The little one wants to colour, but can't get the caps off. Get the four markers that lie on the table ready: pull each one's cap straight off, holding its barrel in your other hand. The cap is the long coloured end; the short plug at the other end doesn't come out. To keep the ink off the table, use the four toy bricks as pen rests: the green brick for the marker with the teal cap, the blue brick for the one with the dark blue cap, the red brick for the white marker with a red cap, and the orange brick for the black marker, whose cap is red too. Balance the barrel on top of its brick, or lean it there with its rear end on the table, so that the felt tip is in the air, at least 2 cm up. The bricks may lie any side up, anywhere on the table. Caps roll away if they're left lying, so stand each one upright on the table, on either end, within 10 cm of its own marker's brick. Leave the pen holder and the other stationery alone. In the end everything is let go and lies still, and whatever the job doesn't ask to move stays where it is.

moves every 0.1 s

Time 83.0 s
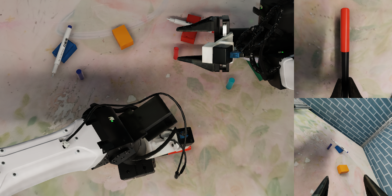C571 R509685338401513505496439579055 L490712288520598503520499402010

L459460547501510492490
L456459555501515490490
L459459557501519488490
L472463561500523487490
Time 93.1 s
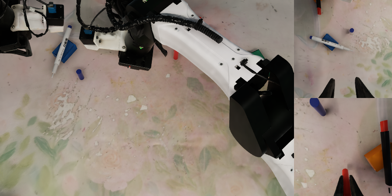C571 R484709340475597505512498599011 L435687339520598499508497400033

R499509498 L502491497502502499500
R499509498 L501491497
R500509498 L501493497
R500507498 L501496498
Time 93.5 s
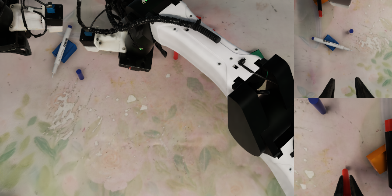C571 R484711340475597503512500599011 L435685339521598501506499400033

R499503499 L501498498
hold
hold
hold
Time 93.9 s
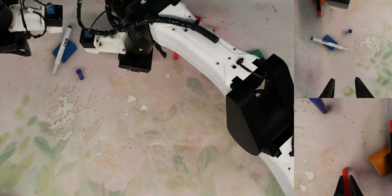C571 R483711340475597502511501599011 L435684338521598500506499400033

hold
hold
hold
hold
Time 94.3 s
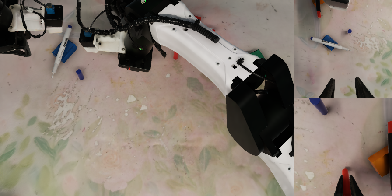C571 R483711340475597502511500599011 L435684338521598500506499400033

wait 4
R500502500
R500503500
R500505501
R500506501
R500508500
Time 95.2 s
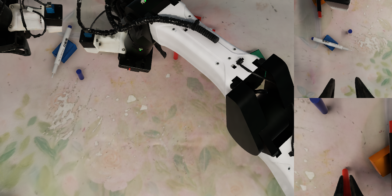C571 R483711340475597502511501599011 L435684338521598500506499400033

R500509500
R500508500501500500524
R500506500501500500524
R500504501501500501519
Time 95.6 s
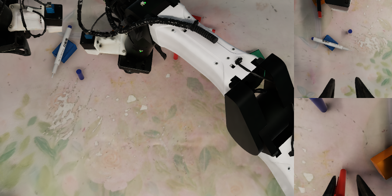C571 R483713340475597502511501599033 L435684338521598500506499400033

R500503502
R500502501
hold
R500491501501500501513
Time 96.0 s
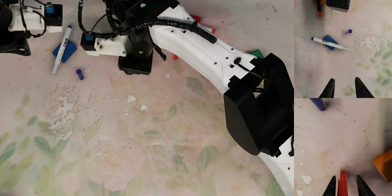C571 R483714340475597502511501599036 L435684338521598500506499400033

R501483501501500500513
R503470500501500500507
R504457500
R511458497
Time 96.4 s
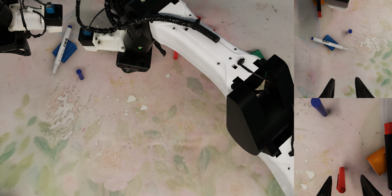C571 R483708340474597503511500599045 L435684338521598500506499400033

R517464492
R535471481
R549472475
R563469470
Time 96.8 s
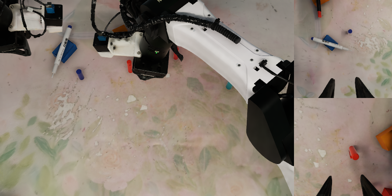C571 R495704332479598498511504599045 L435684338521598500506499400033

R565464473504500504500
R559467476505499505500
R552472478505499504500
R533481485504498504500
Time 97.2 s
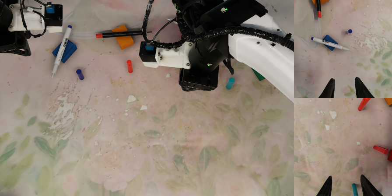C571 R516696324477597501513502599045 L435684338521598500506499400033

R519487490503497503500
R506491496502497502500
R501493498502498502500
R500492498
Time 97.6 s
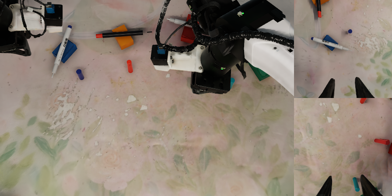C571 R519695322476597501512501599045 L435684338521598500506499400033

R500492498
R500491498
R500491498
R500492498
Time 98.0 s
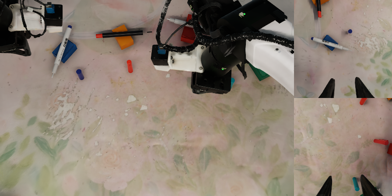C571 R519695322475597502511501599045 L435684338521598500506499400033

R500495498
hold
R501501499
hold
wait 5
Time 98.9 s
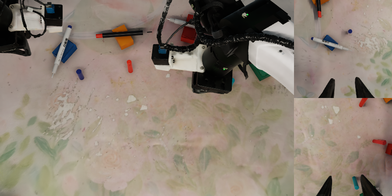C571 R519693322474597503511500599045 L435684338521598500506499400033

hold
hold
hold
hold
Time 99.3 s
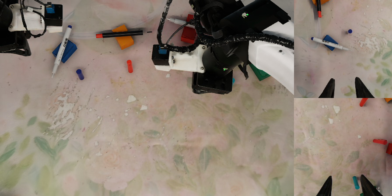C571 R519693322474597503511500599045 L435684338521598500506499400033

hold
hold
hold
hold
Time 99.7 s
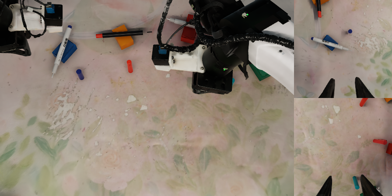C571 R519693322474597503511500599045 L435684338521598500506499400033

done
